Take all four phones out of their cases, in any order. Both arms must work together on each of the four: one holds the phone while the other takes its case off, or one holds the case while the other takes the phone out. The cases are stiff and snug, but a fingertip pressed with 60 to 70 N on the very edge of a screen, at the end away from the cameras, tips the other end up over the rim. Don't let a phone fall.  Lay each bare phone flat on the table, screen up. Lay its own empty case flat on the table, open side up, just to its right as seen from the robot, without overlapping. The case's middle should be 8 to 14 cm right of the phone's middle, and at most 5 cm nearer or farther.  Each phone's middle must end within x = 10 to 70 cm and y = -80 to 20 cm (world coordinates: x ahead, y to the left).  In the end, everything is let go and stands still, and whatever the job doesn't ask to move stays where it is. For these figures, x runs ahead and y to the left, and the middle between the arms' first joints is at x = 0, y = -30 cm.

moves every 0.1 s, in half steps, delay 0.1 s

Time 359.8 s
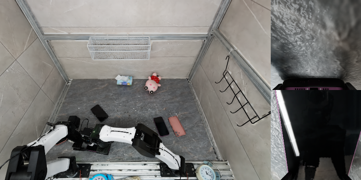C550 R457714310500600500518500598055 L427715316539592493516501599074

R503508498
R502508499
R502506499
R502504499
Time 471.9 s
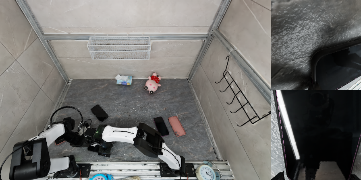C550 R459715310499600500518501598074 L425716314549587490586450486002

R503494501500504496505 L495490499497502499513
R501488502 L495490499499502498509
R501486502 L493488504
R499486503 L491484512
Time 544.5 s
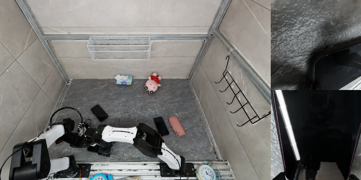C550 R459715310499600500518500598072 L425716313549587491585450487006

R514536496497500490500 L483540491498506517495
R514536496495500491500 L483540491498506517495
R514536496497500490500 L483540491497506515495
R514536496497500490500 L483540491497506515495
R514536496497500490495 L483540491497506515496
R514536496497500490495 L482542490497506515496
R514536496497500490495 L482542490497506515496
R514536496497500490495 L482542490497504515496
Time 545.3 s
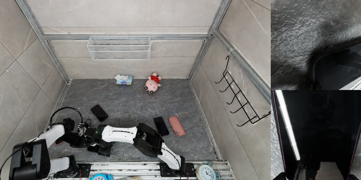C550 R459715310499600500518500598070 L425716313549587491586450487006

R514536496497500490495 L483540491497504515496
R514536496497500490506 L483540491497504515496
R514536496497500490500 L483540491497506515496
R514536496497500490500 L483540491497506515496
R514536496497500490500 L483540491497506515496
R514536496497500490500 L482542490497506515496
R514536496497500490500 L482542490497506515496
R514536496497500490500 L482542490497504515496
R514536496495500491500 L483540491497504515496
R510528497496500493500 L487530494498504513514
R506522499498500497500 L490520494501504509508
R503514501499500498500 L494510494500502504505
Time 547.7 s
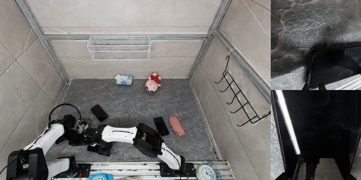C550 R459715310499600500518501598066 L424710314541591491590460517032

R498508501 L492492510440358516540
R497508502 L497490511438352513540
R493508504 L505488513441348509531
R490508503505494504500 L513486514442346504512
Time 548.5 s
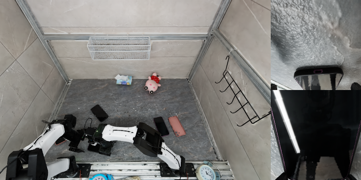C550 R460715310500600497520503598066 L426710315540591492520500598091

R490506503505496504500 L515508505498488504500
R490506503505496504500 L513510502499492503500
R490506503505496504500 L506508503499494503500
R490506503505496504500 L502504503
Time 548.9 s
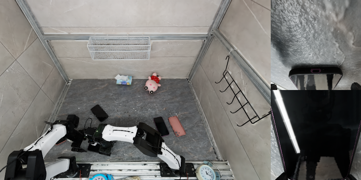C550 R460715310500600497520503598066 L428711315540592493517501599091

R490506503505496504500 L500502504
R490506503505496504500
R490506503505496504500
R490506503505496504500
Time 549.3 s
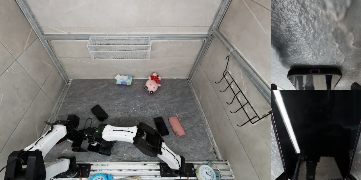C550 R460715310500600497520503598066 L428711315540592493516501599091

R490506503505496504500
R490506503505496504500
R490506503505496504500
R490506503505496504500
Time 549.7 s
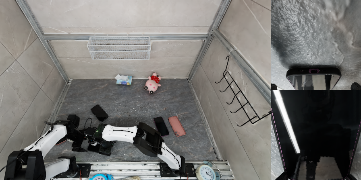C550 R460715310500600497520503598066 L428711315540592493515501599091

R490506503505496504500
R490506503505496504500
R490500503505496504500 L485492502500500500460
R490494503505496504500 L476486502500500500460
R490492503505496504500 L473480504500502500460
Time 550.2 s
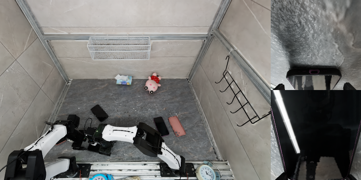C550 R460715310500600497520503598066 L427711315539592493514501599052

R492490502505494501500 L481482504518546499461
R495490503504494500500 L489486502536588495470
R495490503504494500500 L495490499549622492489
R495490503504496500500 L496490500555638491500
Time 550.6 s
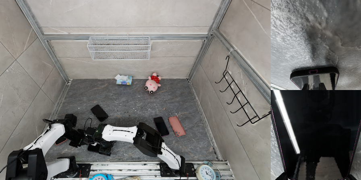C550 R460715310500600498520502598066 L425710315539592493541490590014

R495490503504496500514 L497490502559646491500
R495490503504496500514 L497490502561650490500
R497490502504496500508 L496490505564652490500
R496492498 L497490506566652489500
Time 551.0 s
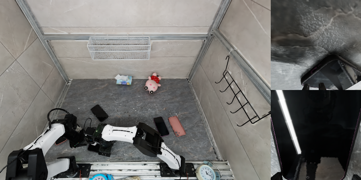C550 R460715311501600499519501598079 L424710314538592491583470547014

R495492496 L496494505551612484500
R495492496 L496498500532570479500
R496492498499500503494 L497504499517536478500
R496494498499500503494 L504508495510522478500
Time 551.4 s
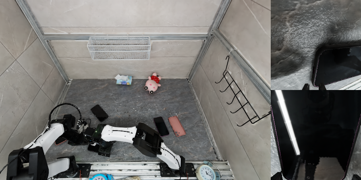C550 R460715310501600500518500598077 L422711315540591490591459494014

R497494499 L510510494506514478500
R498494501 L511512496506510478500
R498494501 L510508501506508483500
R498494501 L507502505508506486500
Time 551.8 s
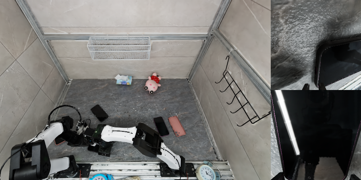C550 R460715310501600500517500598074 L422714313545588488588453491014

R498494501 L509496507508504490500
R498494501 L507496505508502490500
R498494501 L507496505507502491500
R498494501 L507496505507502491500
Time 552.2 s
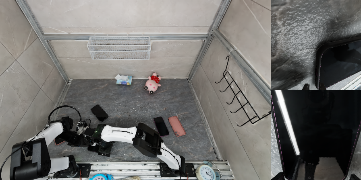C550 R460715310501600500517500598074 L422714313547587488587452489014

R498494501 L505494504506502494500
R498494501 L504496502
R498494501
R498494501
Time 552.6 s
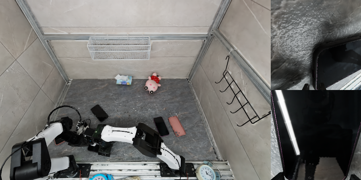C550 R460715310501600500517500598074 L423714314550586490585449487014

R498494501
R498494501
R498496501
R498496501
R498496501
R500496500
R500496500
R500496500
R501496502
R501496502
hold
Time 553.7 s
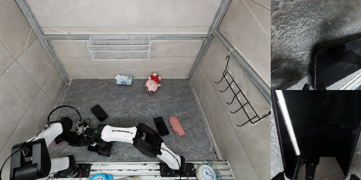C550 R459715310501600500517500598074 L423714314550586490585449486014

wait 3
L505508504
L510516506
L510518506
L510514506
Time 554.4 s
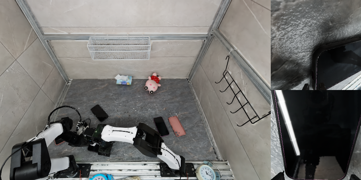C550 R459714310500600500517500598074 L424715314550586490585449487014

R502502499 L507510508
R504504500500504500500 L507508508
R504504500 L503516501498500501500
R504504500 L500522496498502504500
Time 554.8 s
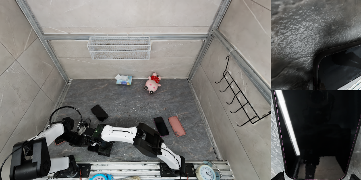C550 R459714310500600500518500598074 L424716314549587491586450487014

R503504498 L499524494496504505500
R505506497 L496524493497504506500
R504506500 L495530491495504507500
R504504500 L495534487496506509500
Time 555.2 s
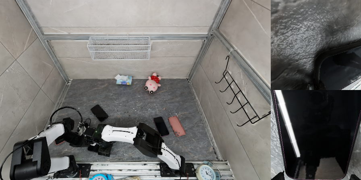C550 R460715310501600500519500598074 L424717314549586491586450488014

L494540485494506510500
L492540486495506512500
L492540486495506512500
L491538489497506511500
L491538489497506511500
L492536491497506511500
L492536491497506511500
L490536492497506511500
L491538489497506511500
L491538489497506511500
L499516498499504505500
L505492509502500499500
L503490505
L500488504
L502488503
L505490504
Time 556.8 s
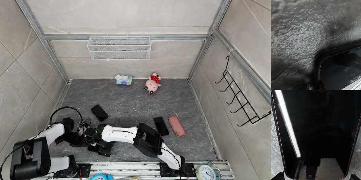C550 R460715310501600500519500598074 L424717314549586490586450488014

L506492503
L506494506
L506494506
L506494506
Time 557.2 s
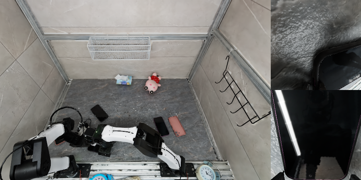C550 R460715310501600500519500598074 L424716314549586490586450488014

L504494507
L504494507
L504494507
L502494508
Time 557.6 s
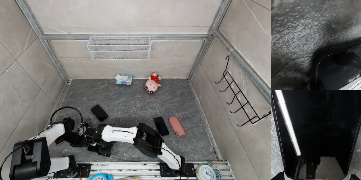C550 R460715310501600500519500598074 L425716313549586489586450488014

L501496506
L500498504
hold
hold
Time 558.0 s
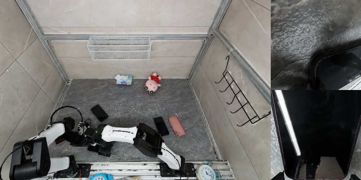C550 R460715310501600500519500598074 L425716314550586490585450488014

hold
L502504499
L498512497499502503500
L496520493
L495526491499504505500
L494526490499504505500
L492528486497504506500
L491530484496504509500
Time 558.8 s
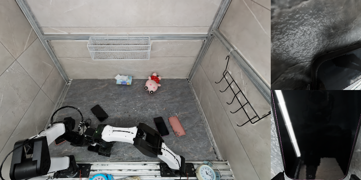C550 R460715310501600500519500598074 L425717315550586490585450487014

L490536483496504509500
L488542479495506512500
L489542477495506512500
L489542477495506512500
L487542478495506512500
L489542477495506512500
L489542477495506512500
L488540479495506512500
L489542477495506512500
L488540479495506512500
L488540479495506512500
R500506500 L490542483495506512500
R500510500 L491540489498506513500
R500512500 L489540490498506513500
R497508499 L489540490498506513500
R498512501499500498500 L489540490500506512500
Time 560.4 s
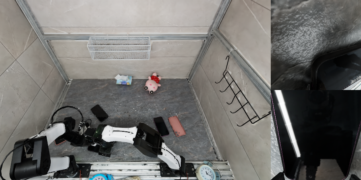C550 R460715310501600500519500598074 L425717315549586490585450487014

R500518500 L489540490500506512500
R502522499 L489540490500506512500
R503526498498500497500 L489540490500506512500
R503526498 L489540490500506512500
R503526498 L489540490500506512500
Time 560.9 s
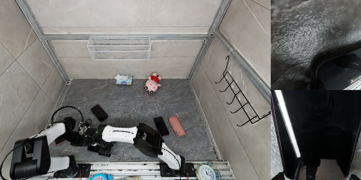C550 R460715310500600500519500598074 L425717315549586490585450488014

R503526498 L488540488500506512500
R503526498 L489540490500506512500
R503524498 L489540490500506512500
R503524498 L488540488500506512500
R503524498 L488540488500506512500
R503524498 L488540488500506512500
R503528498497500495500 L488540488500506512500
R503530498495500496500 L488540488500506512500
R503530498495500496500 L488540488500506512487
R503530498495500496500 L488540488500506512487
R503530498497498495500 L484538488499506514493
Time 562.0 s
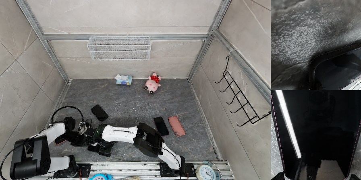C550 R460715310500600499519501598074 L425716315550586489585449487007

R503530498497498495500 L486544485498504513500
R503530498497498495500 L487542486498502513500
R503530498499498494500 L487542486498502513500
R503528498499498494500 L487542486498502513498
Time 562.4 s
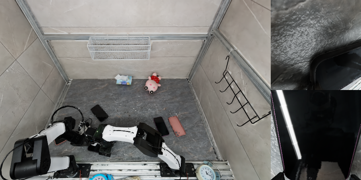C550 R460715310500600498519502598074 L425716315550586489585449486003

R504528500499500494500 L487542486498502513498
R504528500499500494500 L489542485497502511499
R504528500499500494500 L489542485497502511499
R504528500499500494500 L489542485497502511499
R504528500499500494500 L487542486498502513500
R504528500499500494500 L486540485497502511500
R504528500499500494500 L486540485497502511500
R504528500499500494500 L488540484497502511500
R503530498500500493500 L488540484497502511500
R503530498501500495500 L488540484497502511500
R504530500500500493500 L488540484497502511500
R505530501500500493500 L488540484497502511500
R504530500500500493500 L488540484497502511500
R504530500500500493500 L488540484497502511500
R504530500500500493500 L488540484497502511500
R504530500500500493500 L488540484497502511500
R504530500500500493500 L488540484497502511500
R504530500500500493500 L488540484497502511500
R504530500501500495500 L488540484497502511500
R504530500501500495500 L488540484497502511500
R504530500501500495500 L488540484497502511500
R504530500501500495500 L488540484497502511500
R504530500501500495500 L488540484497502511500
R504530500501500495500 L488540484497502511500
R504530500501500495500 L488540484497502511500
R504530500501500495500 L488540484497502511500
R504530500501500495500 L488540484495502512500
R504530500501500495500 L488540484497502511500
R504530500501500495494 L488540484497502511500
R504530500501500495494 L488540484495502512500
R504530500503500494488 L488540484495502512500
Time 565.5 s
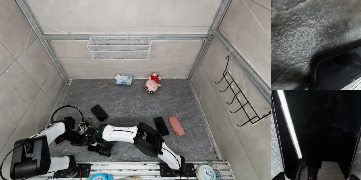C550 R460715310499600498519502598072 L425716315549586489585450485001

R504530500503500494489 L486540485497502511500
R504530500503500494490 L488540484497502511500
R503530494502498492500 L486540485497500511500
R504530491502498492500 L488540484495500512500
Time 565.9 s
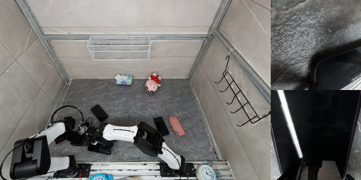C550 R460715311499600498520502598063 L425716315549586489585450485001

R504530491502498492500 L488540484495500512500
R504530491500498493500 L488540484495500512500
R504530491500498493500 L488540484495500512500
R504530491500498493500 L488540484495500512500
R504530491502498492500 L488540484495500512500
R504530491500498493500 L488540484495500512500
R504530491500498493500 L488540484495500512500
R504530491500498493500 L488540484495500512500
R504530491500498493500 L488540484495500512500
R504530491500498493500 L486540485495500512500
R501514497501498495500 L490514492499500505500
R498498501502498496500 L494490497501502502500
R498494501 L492490498500500500514
R498490501 L493490500499498498513
R497490499502498499517 L493492500499498498509
R496488500502498499517 L494492497
